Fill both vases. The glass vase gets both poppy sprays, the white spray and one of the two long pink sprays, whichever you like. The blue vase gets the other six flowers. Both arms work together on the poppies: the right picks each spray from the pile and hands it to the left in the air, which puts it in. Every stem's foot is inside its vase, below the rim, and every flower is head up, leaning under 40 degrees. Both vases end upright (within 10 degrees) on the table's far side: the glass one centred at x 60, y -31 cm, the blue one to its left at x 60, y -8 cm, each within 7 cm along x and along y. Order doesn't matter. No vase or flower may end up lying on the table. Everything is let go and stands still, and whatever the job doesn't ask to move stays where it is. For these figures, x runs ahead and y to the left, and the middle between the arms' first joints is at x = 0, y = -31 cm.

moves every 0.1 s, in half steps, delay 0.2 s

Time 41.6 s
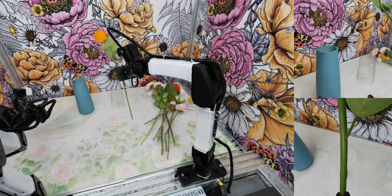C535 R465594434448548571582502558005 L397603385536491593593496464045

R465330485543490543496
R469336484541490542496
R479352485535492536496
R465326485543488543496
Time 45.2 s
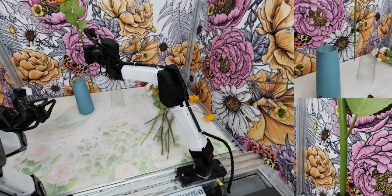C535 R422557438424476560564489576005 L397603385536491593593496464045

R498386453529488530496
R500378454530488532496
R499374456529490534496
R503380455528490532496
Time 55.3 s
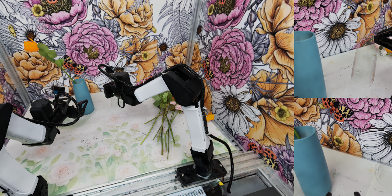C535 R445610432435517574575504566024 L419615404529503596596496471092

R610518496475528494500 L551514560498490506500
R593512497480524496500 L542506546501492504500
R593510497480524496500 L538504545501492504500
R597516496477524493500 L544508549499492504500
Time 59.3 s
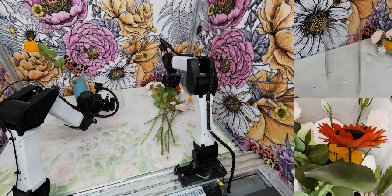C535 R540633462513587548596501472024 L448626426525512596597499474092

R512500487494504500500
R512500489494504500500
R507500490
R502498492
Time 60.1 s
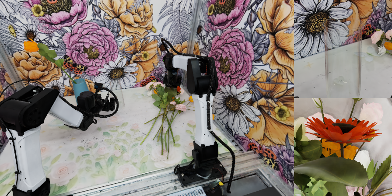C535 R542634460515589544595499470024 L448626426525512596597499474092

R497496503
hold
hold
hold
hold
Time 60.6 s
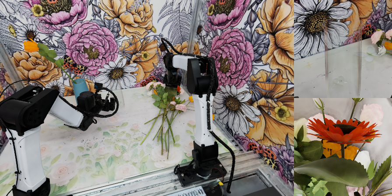C535 R542633460515588544595499470024 L448626426525512596597499474092

L503502509498500499500
L504504520
L510506543496502501500
L515508561
L516508576
L518510579
L513512559494500500500
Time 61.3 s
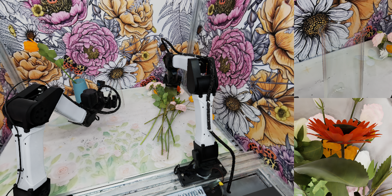C535 R542633460515588544595499470024 L450626434526511596597499474092

L512512550494500500500
L510510541494500500500
L508508542
L505508533
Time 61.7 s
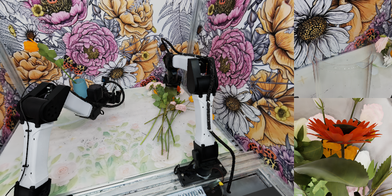C535 R542633460515588544595499470024 L453626444526512596597499474092

L502510526
L504508522
L504508522498500499500
L502506521
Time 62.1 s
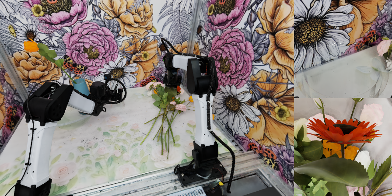C535 R542633460515588544595499470024 L454626449526512596597499474092

L500506519
L501502517
L501498517500500500500
L500500513
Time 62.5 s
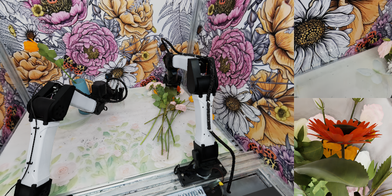C535 R542633460515588545595499470024 L455626452526512596597499474092

L500504508
L498508506
L498506506
L499506504498500499460
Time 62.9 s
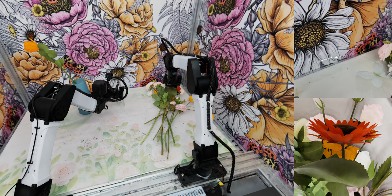C535 R542633460515588545595499470024 L455626453526511596597499474092

L499502502498500499460
L497500501500500500460
L500502500498502499460
L500502500500502500460
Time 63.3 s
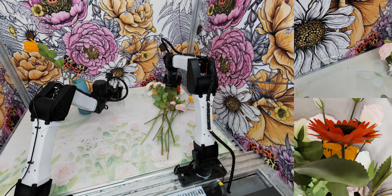C535 R542633460515588545595499470024 L455626454526512596597500474072

L500502500500502500460
hold
hold
hold
hold
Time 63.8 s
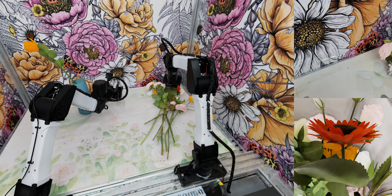C535 R542633460515588545595499470024 L455626454526512596597499474072

hold
hold
L500498500498500499490
L499496502496500501490
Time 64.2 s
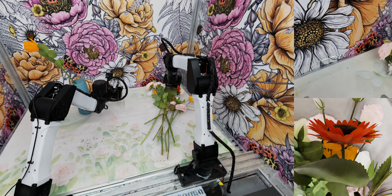C535 R542633460515588545595499470024 L455626454526512596596499474072

L504488516
L506482529
L509482545498498499490
L509482553
L507488546505496497490
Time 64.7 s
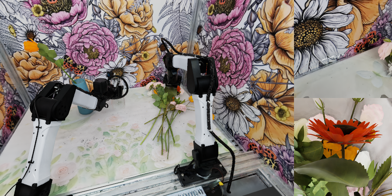C535 R542633460515588545595499470024 L456626457527514595596499473072

L504494535507496498490
L499500518505496497490
L497502510503496499490
L494502505
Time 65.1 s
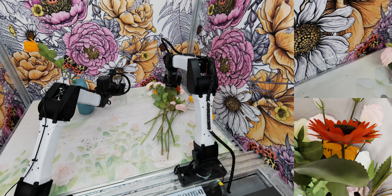C535 R542633460515588545595499470024 L458626463527513595596499472072

L494502505
L494502505503496499522
L495502503501496498522
L495502503500496500520
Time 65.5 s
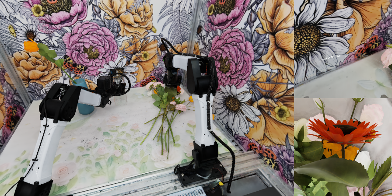C535 R542633460515588545595499470024 L459626464527513595596499472072

L493494502
L493492502
L496492501
L496492501
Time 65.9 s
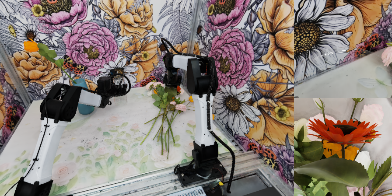C535 R542633460515588545595499470024 L459628464527513595596499473092

L496492501
L495488496503498499500
L495484490
L493478477505498497500
L488472463
L485460441505500497500
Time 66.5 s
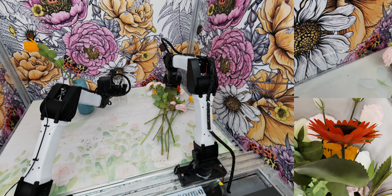C535 R542633460515588545595499470024 L458628464527514595596499473092

L484430430511500497500
L483406419514502496500
L485402414516504496500
L490420430514504496500
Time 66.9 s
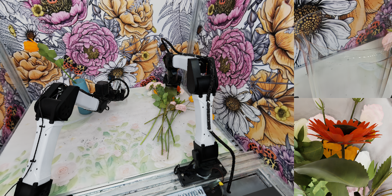C535 R542633460515588545595499470024 L456632455526519595597499474092

L495430429509508497500
L496438424503510499500
L498442418500512500500
L499420401498518499500
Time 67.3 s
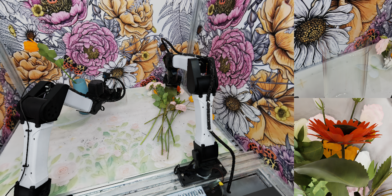C535 R542633460515588545595499470024 L453624445526516595596499473092

L501410389496522501500
L500408372493524502460
L499408368493526502460
L499420368491526503471
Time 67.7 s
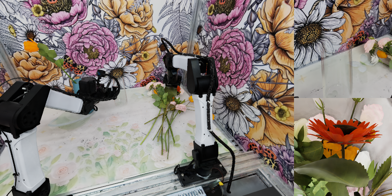C535 R542633460515588545595499470024 L452611431533516593595498467083

L499434368486526504492
L499442368484526505500
L499446366484526505500
L500446364484526505500
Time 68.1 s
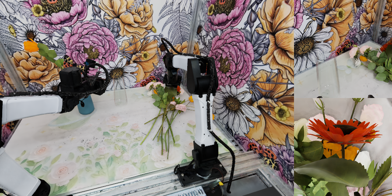C535 R542633460515588545595499470024 L451591412542513590591497458046

L499444366484526505500
L500436379488524505500
L498428391494522505500
L499442416499516504500
